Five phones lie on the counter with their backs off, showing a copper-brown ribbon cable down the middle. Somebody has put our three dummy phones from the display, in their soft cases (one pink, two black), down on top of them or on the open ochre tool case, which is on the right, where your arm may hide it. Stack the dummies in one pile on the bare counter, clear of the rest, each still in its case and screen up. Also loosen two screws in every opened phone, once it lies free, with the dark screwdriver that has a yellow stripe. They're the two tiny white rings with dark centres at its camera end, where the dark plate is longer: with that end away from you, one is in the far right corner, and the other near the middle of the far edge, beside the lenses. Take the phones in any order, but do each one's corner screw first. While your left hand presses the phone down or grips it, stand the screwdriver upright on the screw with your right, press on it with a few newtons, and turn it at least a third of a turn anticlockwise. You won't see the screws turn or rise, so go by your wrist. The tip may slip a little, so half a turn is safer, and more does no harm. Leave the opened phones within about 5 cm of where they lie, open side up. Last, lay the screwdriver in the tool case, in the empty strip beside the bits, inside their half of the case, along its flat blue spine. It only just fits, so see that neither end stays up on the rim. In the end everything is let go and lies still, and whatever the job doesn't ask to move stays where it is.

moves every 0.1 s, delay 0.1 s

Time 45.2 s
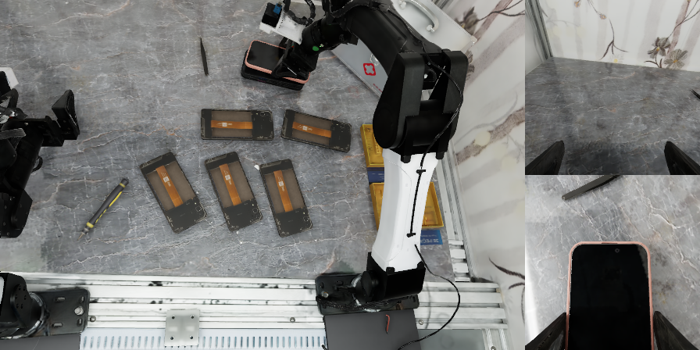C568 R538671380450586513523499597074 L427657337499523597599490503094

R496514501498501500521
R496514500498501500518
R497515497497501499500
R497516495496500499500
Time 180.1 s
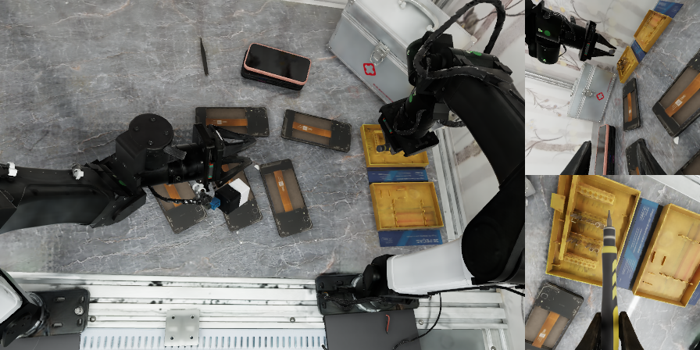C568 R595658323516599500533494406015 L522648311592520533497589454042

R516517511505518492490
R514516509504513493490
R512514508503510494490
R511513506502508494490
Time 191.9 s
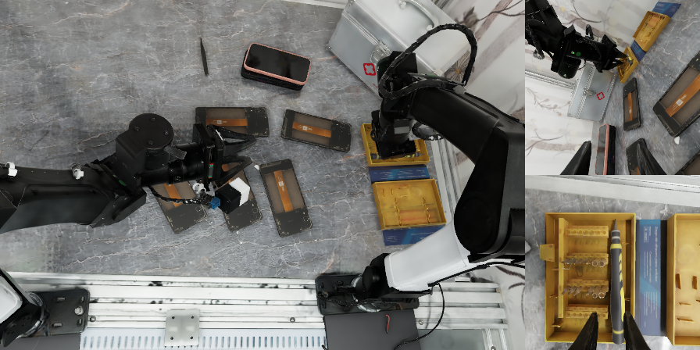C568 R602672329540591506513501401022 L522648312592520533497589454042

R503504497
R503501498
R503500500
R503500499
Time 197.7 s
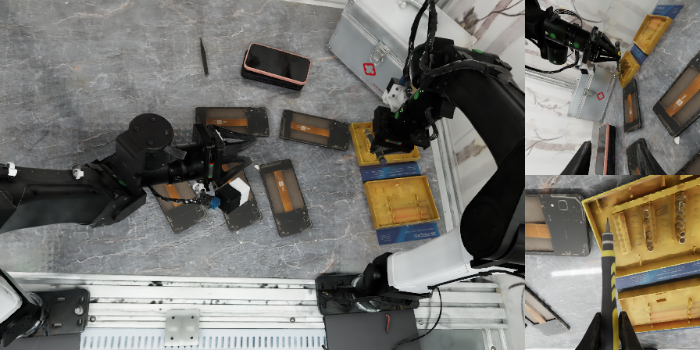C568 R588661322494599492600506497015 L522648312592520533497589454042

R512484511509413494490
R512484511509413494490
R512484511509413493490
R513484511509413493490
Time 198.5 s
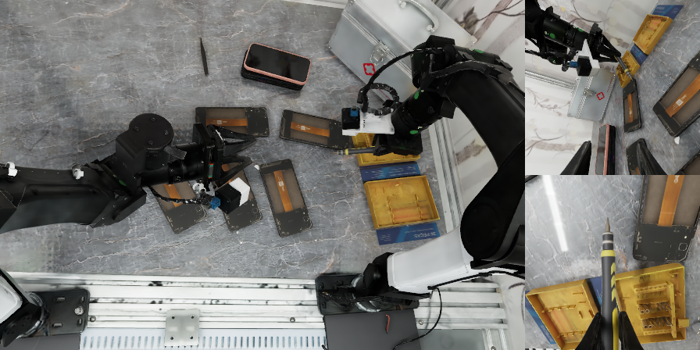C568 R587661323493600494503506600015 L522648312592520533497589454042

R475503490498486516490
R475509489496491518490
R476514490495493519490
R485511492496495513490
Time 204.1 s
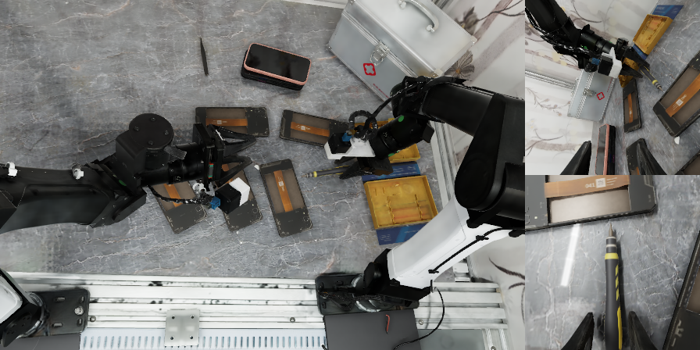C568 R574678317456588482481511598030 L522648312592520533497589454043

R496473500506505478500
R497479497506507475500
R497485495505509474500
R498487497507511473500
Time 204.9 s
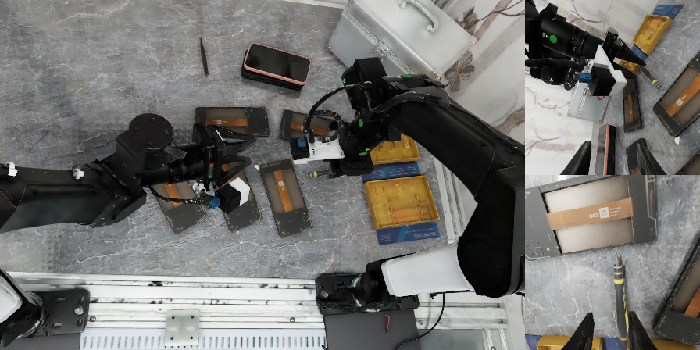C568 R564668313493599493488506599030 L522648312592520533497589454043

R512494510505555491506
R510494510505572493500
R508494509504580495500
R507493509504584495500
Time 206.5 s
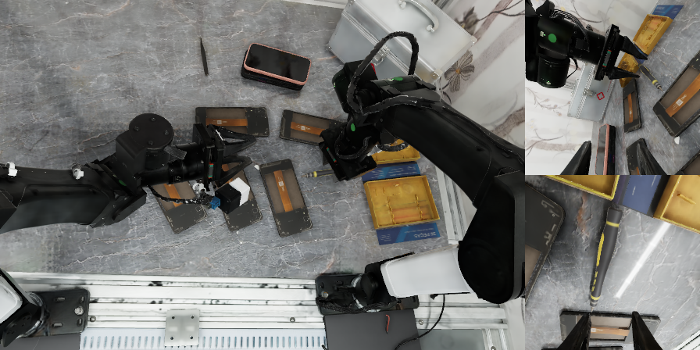C568 R565668312499600493541494409035 L522648312592520533497589454043

R503498511512514483500
R507499512511511481500
R506500512511508481500
R506501512511506480500
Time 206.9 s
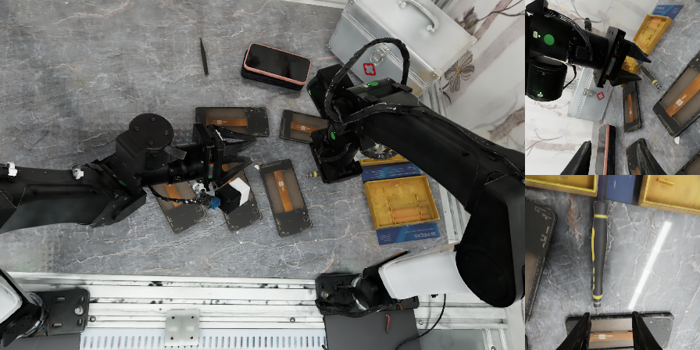C568 R562669311512599497529494404035 L522648312592520533497589454043

R506499513512506479500
R505497514512505480500
R507494515512504485500
R509490516511504490500
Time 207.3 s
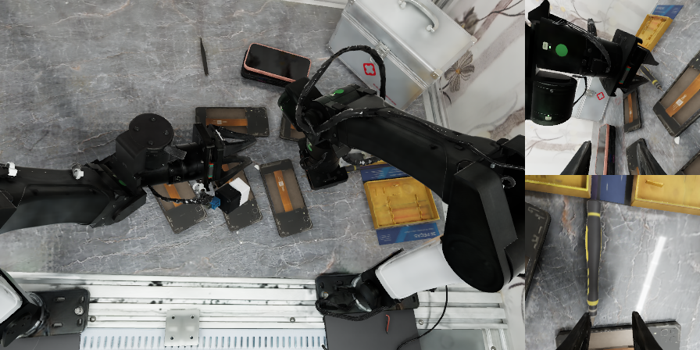C568 R561672310527596499526492404035 L522648312592520533497589454043

R509488516510503493500
R507489515509502494500
R506489514508501494500
R506490514508500495500
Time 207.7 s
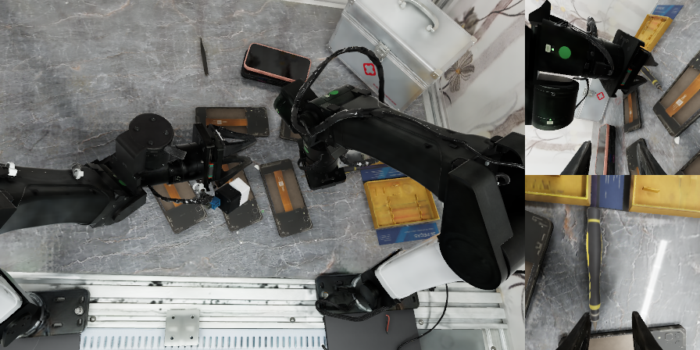C568 R562672311531595501523494403035 L522648312592520533497589454043

R505491512506500496500
R504494508504500496500
R503495506503500498500
R502497503
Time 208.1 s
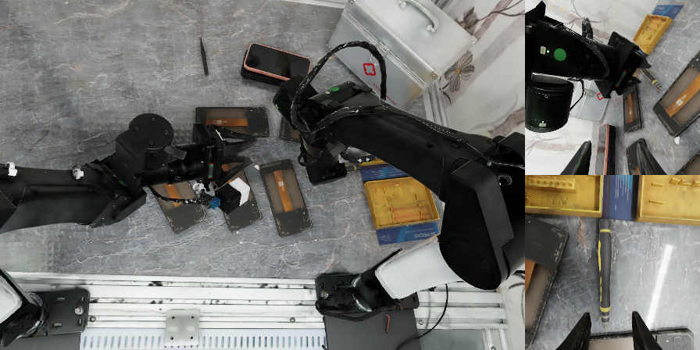C568 R563670314534594506522499402035 L522648312592520533497589454043

hold
hold
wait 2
R499508501500500500493
R498514502500500500493
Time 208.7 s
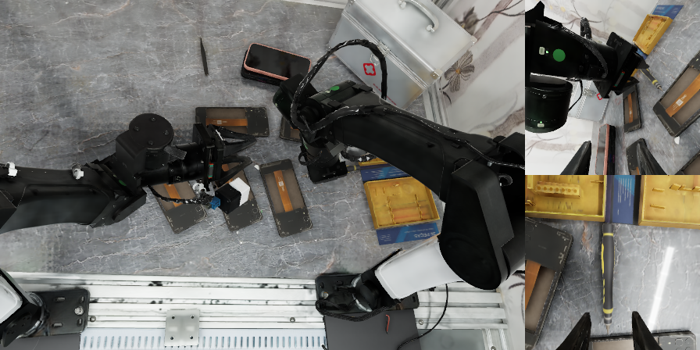C568 R563669314535593507522499402034 L522648312592520533497589454043

R497519503500500500495
R498519501
R499520500
R499518500
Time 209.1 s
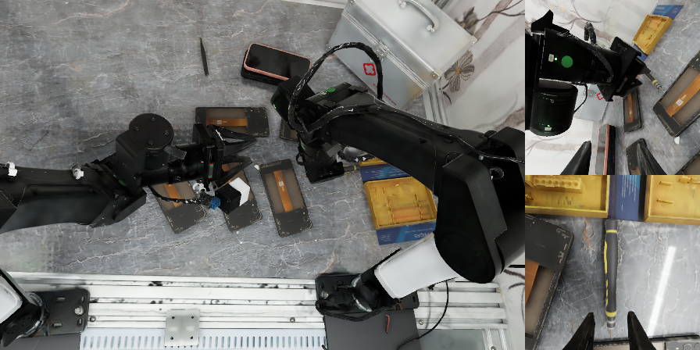C568 R563672315535593508522500402028 L522648312592520533497589454043

R499518499
R500518499
R500518499
R500518499
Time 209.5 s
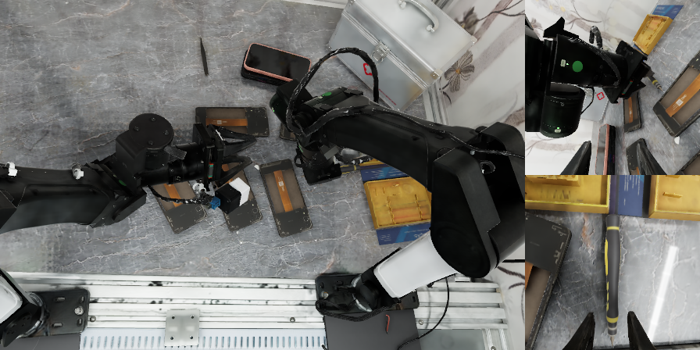C568 R562675316535593508522500402028 L522648312592520533497589454043

R500516498
R500513498
R500510498
R500509498
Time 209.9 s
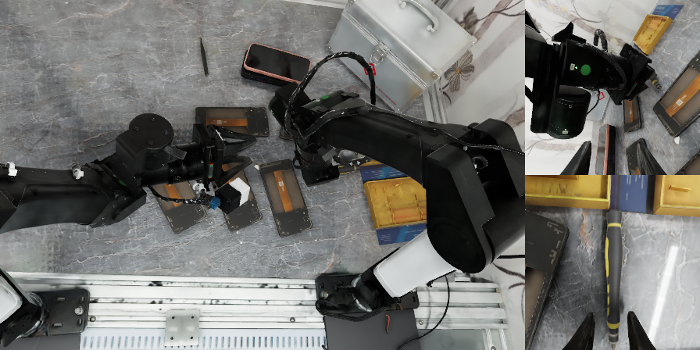C568 R562677316534594508522500402028 L522648312592520533497589454043

R501509497
R501508497
R500505498
hold
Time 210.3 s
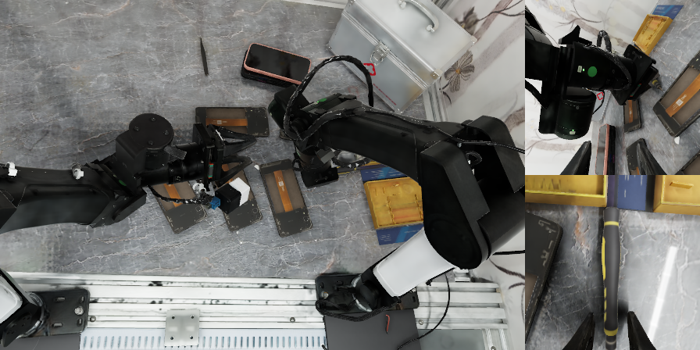C568 R563679315535593507522499402028 L522648312592520533497589454043

hold
hold
hold
hold
R500500499500501500472
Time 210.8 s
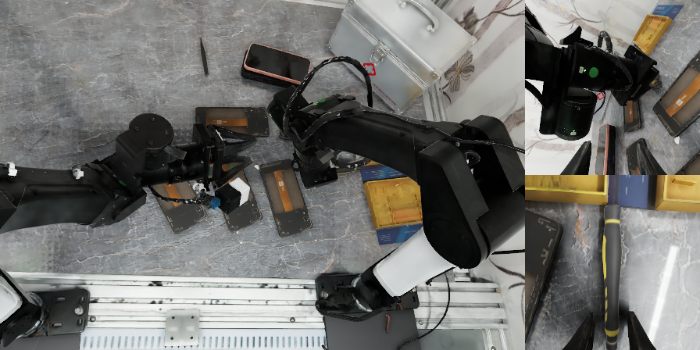C568 R562679315535593508522500402028 L522648312592520533497589454043

R500500499500501500472
R500500500500501500489
R500500499499500500489
R500500500499500500489
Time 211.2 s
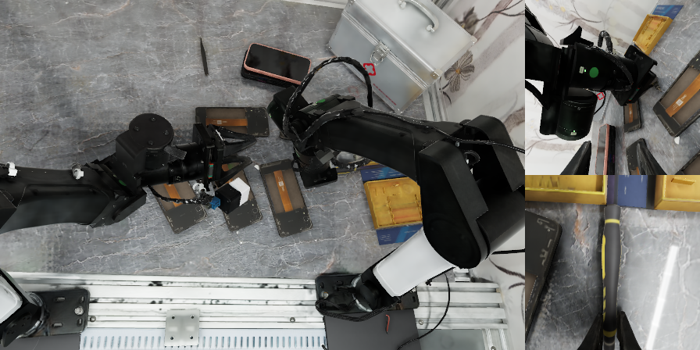C568 R562680315535593507521500402012 L522648312592520533497589454043

R500492499
R499484499
R500476499
R499468502
R510469507502500503490
R522472510502501504490
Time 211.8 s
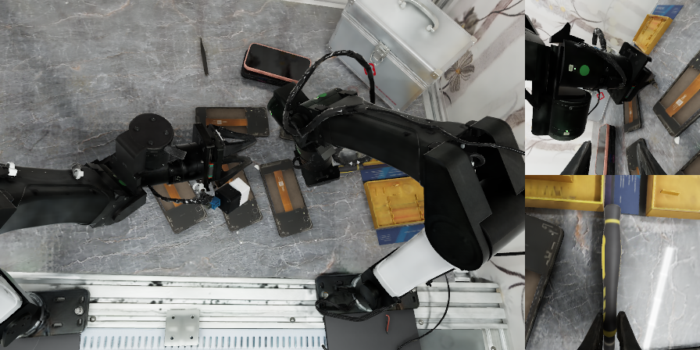C568 R563676315536593506521498402012 L522648312592520533497589454043

R535480513501502505490
R541486514500501505490
R537490513499498505490
R534493514500497506490
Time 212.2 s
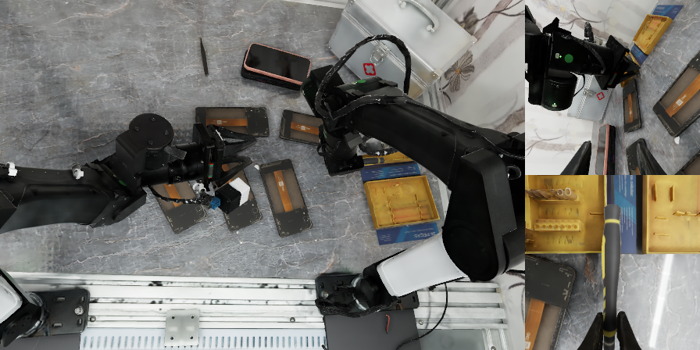C568 R574671319534594504515499401012 L522648312592520533497589454043

R531495516501496507490
R528495517502496507490
R520494515503496507490
R514494515503496506490
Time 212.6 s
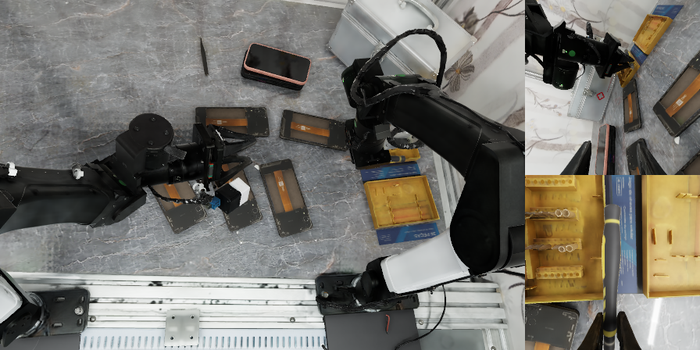C568 R586671321531595500513496401012 L522648312592520533497589454043

R512494515504496506490
R511494516504497505490
R510493517505497505490
R507493517505497504490
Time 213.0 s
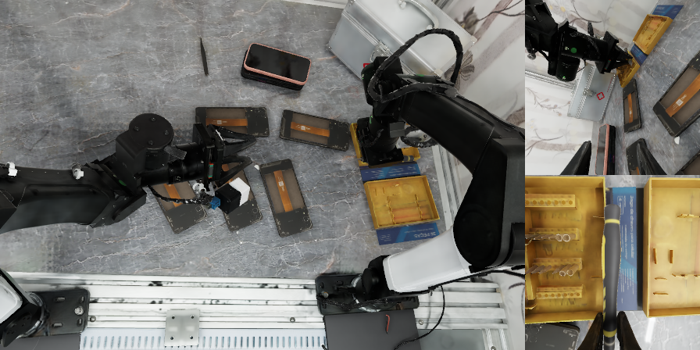C568 R591671322529596499514495401012 L522648312592520533497589454043

R506494517505498504490
R506494516504498504490
R507494516504499504490
R507494515504499504490
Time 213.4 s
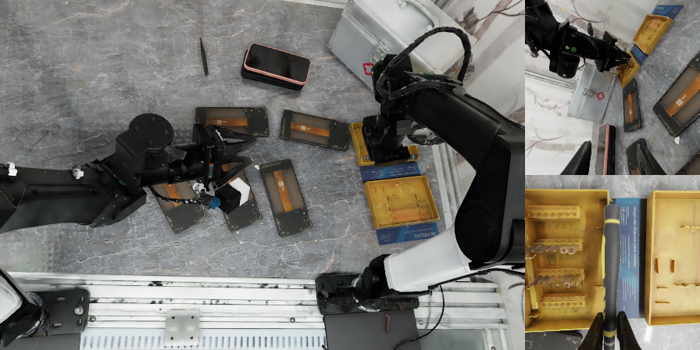C568 R594671324528596499515495401012 L522648312592520533497589454043

R504494514505499504490
R501494513505498503490
R499494513505498503490
R498494513505498503490
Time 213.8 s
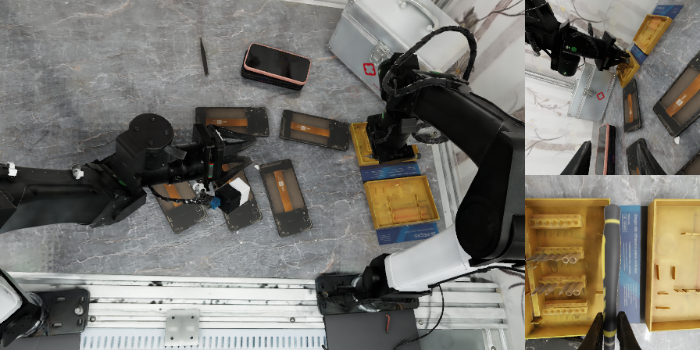C568 R596671324527596499514495401012 L522648312592520533497589454043

R498494512505499503490
R499494512505499503490
R499494511504499502490
R500495508503499501490
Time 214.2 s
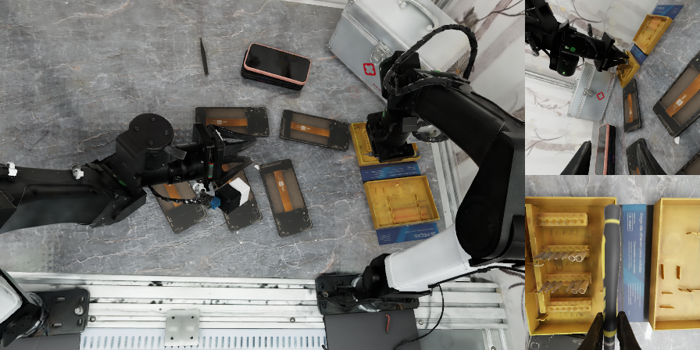C568 R595671326525597501515497401012 L522648312592520533497589454043

R500497504
hold
hold
hold
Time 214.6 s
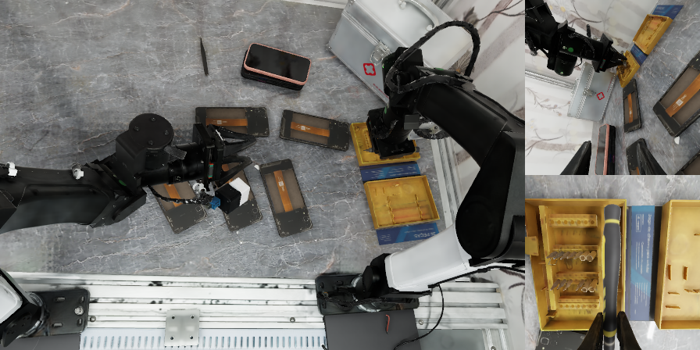C568 R595670327524597503516499401012 L522648312592520533497589454043

R502503501500500501490
R503506502
R504509502500499501490
R503511501500498501490
R501514499499498502490
R500517496498498502490
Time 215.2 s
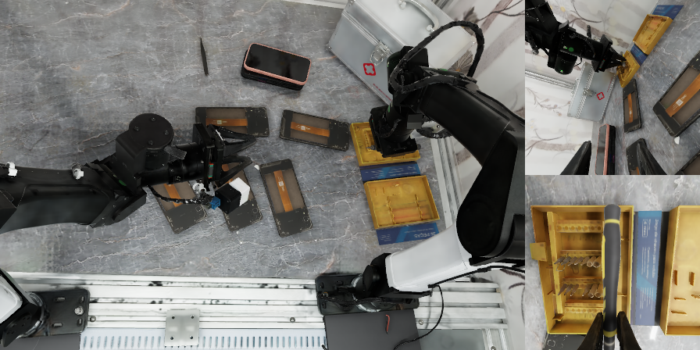C568 R597670329523597506517502401012 L522648312592520533497589454043

R499518495497498502490
R499515495497498501490
R499511495497499501490
R499509495
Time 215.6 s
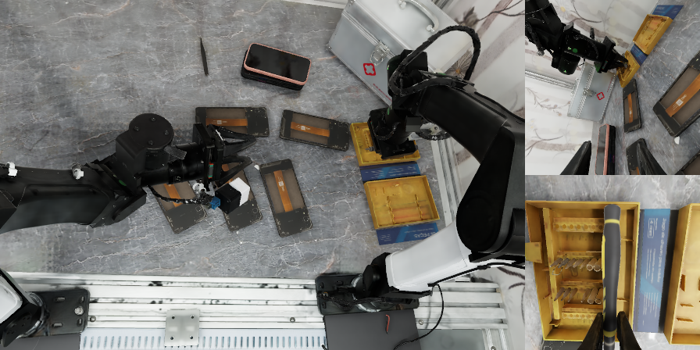C568 R597673329522597506518502402012 L522648312592520533497589454043

R500509494497500500490
R500509494497500500490
R500508494497500500490
R500507494
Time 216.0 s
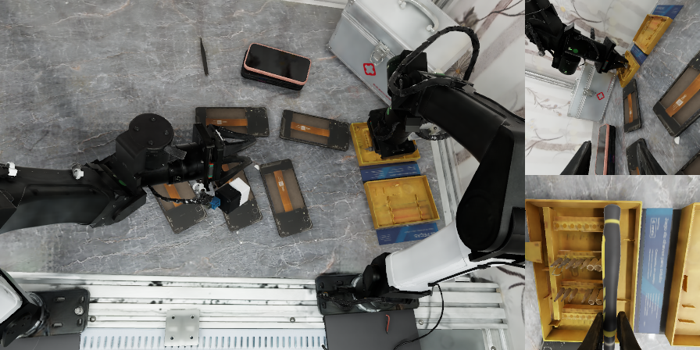C568 R597674329521598506519502402012 L522648312592520533497589454043

R500504495
R500502498
hold
hold
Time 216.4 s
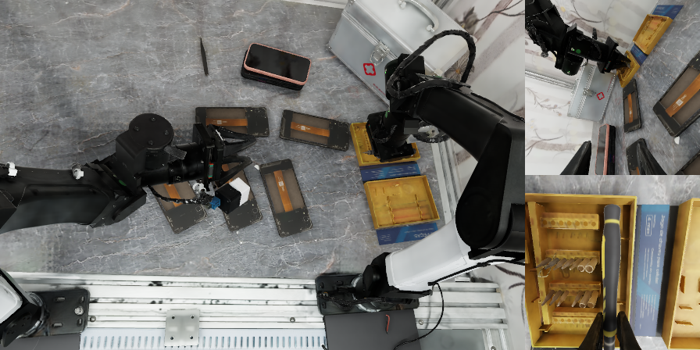C568 R597675328521598504519500402012 L522648312592520533497589454043

hold
R503500500
R506500500
R507500499500501500490
R506501499500502500490
R505500500
R505500500500503500490
